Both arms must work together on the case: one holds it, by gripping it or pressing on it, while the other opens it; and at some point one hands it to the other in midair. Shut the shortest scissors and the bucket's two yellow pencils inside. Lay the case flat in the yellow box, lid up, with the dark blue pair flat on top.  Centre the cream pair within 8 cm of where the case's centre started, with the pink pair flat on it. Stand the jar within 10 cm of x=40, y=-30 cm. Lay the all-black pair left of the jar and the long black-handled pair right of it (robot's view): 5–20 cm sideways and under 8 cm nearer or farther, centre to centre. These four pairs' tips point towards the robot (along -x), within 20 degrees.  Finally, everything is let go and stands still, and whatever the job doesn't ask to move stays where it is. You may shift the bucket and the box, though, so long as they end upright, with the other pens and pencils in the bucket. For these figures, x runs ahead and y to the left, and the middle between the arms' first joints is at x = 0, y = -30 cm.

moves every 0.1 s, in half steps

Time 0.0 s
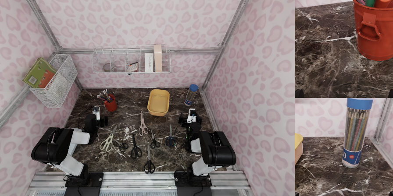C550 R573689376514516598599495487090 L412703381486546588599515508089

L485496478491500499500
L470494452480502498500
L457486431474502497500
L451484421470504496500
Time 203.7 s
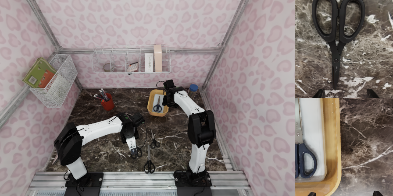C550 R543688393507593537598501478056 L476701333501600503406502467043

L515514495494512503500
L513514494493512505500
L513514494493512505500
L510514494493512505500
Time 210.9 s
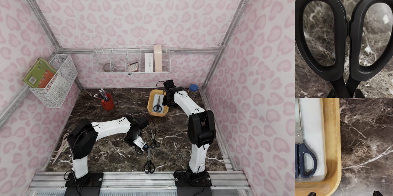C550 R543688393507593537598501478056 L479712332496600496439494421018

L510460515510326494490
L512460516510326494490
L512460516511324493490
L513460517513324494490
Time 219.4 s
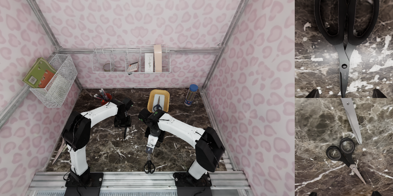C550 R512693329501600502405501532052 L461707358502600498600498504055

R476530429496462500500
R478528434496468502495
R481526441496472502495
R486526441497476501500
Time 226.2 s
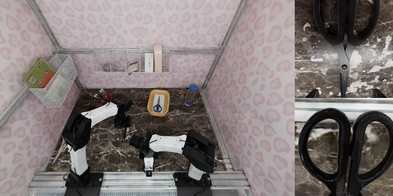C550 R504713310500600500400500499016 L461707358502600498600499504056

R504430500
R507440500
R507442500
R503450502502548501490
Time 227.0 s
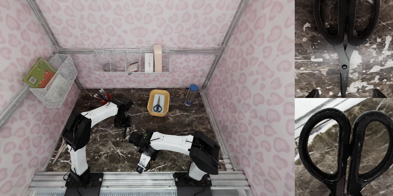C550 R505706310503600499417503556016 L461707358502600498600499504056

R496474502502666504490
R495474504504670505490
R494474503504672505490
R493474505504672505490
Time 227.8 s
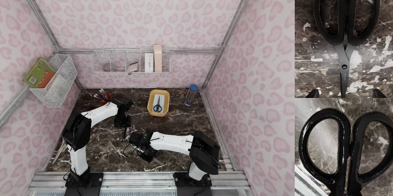C550 R506706309504600497559500581016 L461707358502600498600499504056

R515458555507598508490
R528454576507568508490
R531454582507550508490
R528456576508538507490
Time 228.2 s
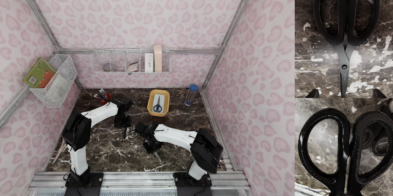C550 R512704320503600496586499551016 L461707358502600498600499504056

R516462556508524507490
R512468546508516507490
R513474542506514506490
R512474544507514504490
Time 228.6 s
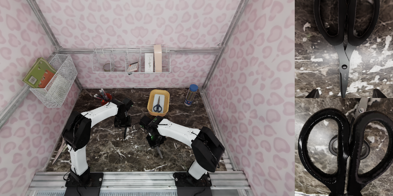C550 R516702326502600496591500541016 L461707358502600498600499504056

R510476543509512505490
R505478535507508504490
R504482530507504504490
R502482529507504504490
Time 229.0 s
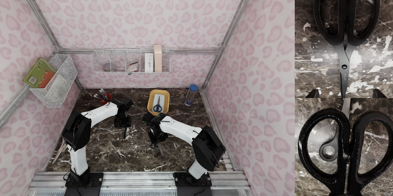C550 R518702330501600496594500535016 L461707358502600498600499504056

R502482529505504503490
R501482531505504503490
R499482530507502504490
R499484522507500504490
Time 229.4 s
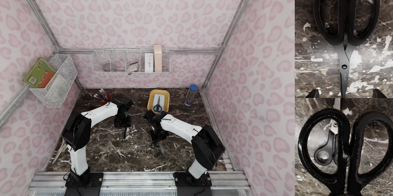C550 R519701332501600496595500532016 L461707358502600498600499504056

R494484518505498503490
R492484514505498503490
R492484514505496503490
R492482514507498504490
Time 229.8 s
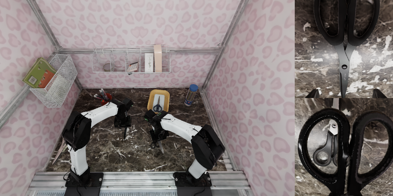C550 R520701333501600496595500531016 L461707358502600498600499504056

R492482514507498504490
R493484512505498503490
R498488508
R500492504
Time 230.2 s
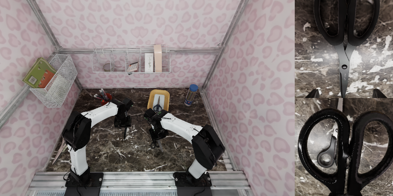C550 R518700334500600498595501532016 L461707358502600498600499504056

R503496502
hold
R516498528503510499490
R532500553503520499490
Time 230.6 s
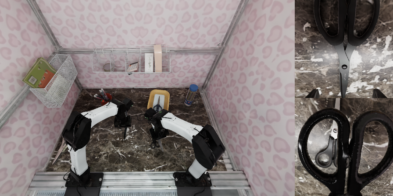C550 R519700335500600498595501532016 L461707358502600498600499504056

R541502572503528499490
R544518576501530498490
R541532572499528497490
R535536564498524499490
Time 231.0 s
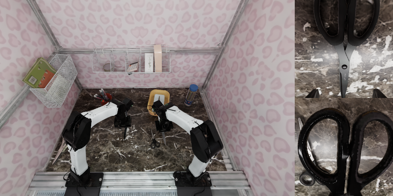C550 R528701348500600498599500513016 L461707358502600498600499504056

R521548551500518500490
R510558538502512501490
R500548523502506501490
R497554510
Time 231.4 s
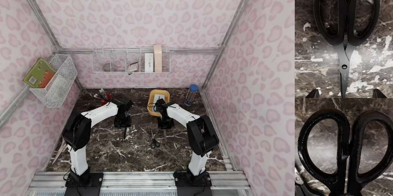C550 R531706354499600499600501506016 L461707358501600498600499504056

R497558501
R499556497
R499554497
R498548499
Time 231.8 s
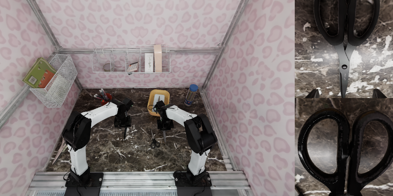C550 R531711354499600499600501506016 L461707358501600498600499504056

R499544497
R500538496
R501530494
R501524494
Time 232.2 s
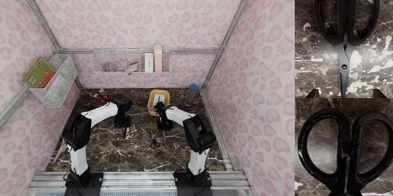C550 R530713355499600500600501506016 L461707358501600498600499504056

R502524492
R503528490
R502530489
R503532490
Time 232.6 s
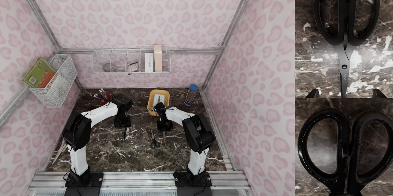C550 R530715354499600499600501506016 L461707358501600498600499504056

R501530494
R500526496
R500524496
R500524496
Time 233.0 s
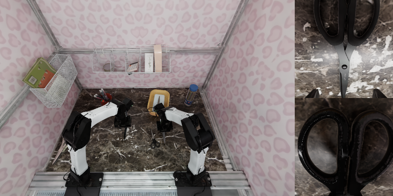C550 R530717354499600499600501506016 L461707358501600498600499504056

R501522494
R502520492
R501516494
R501514494
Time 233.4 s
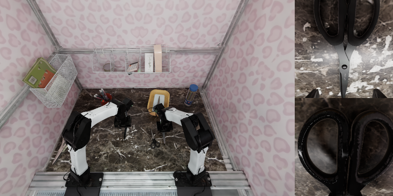C550 R530718354499600499600501506016 L461707358501600498600499504056

R501514494498502499540
R504512493498502499540
R502508497498502499533
R501504498498502499505
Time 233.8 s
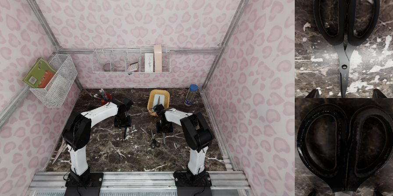C550 R531720354499600499600501506056 L461707358501600498600499504056

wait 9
R498498503
hold
R498498503
R499468497 L482492492502496501500
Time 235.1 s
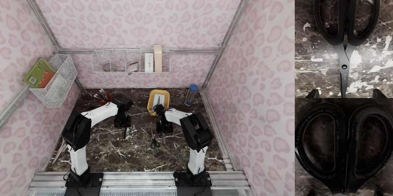C550 R531720354500600498600500505058 L461707358501600498600499504056

R500438493 L464484482502494501500
R499432490 L458480480503494502500
R499416486 L450460483510492499500
R502412480 L442448485513490498500
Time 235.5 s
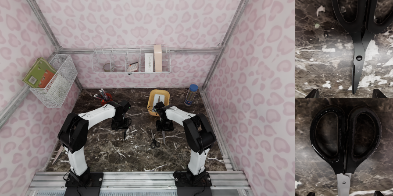C550 R530712354499600499600501505058 L456707353500600496600501506056

R502418476 L455456490510492499500
R502424476 L473468498510496499500
R516434488511500497500 L489482503507500500500
R531440502524502495500 L491488499
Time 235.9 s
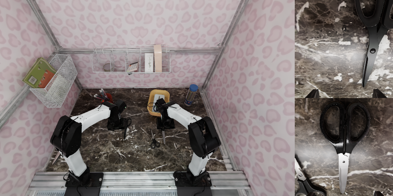C550 R531703353499600500600501505058 L452704352500600498600500509056

R548452521536504493505 L494484503
R560470532543506493505 L495484504
R565484544549506491506 L497484505
R562488557553504492500 L497488505
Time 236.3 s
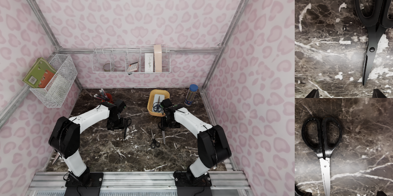C550 R540699356504598519600496500064 L451703352500600500600500508056

R557480565560502493500 L498496503
R556474571561502494500
R554470575564502493506
R553468577566500494506
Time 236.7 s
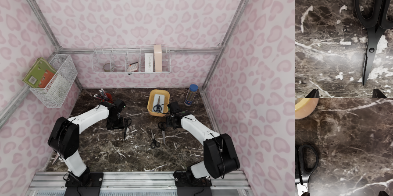C550 R550699362508591541600493495069 L451702353500600501600500508056

R552466578566500494506
R552462578567500495500
R550454582570500494500
R550450582572498495500
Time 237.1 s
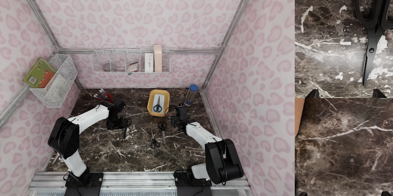C550 R559700370512578561599493490073 L451702353500600501600500508056

R550444582573498494506
R549438584575498495505
R544436583576496496505
R544440581574494496500
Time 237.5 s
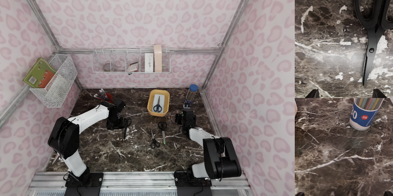C550 R569699379516559579599493485080 L451702353500600501600500508056

R542440575574492496505
R537430572575492495500
R521426556563490495500
R514422547561490494500
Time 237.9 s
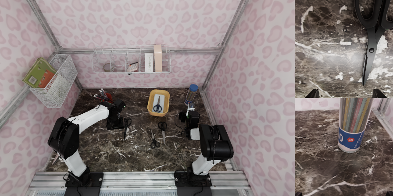C550 R577700386518543589598496482083 L451702353500600501600500508056

R514422540557492494500
R518438533550494494500
R516444525544494495500
R507442520538494494500
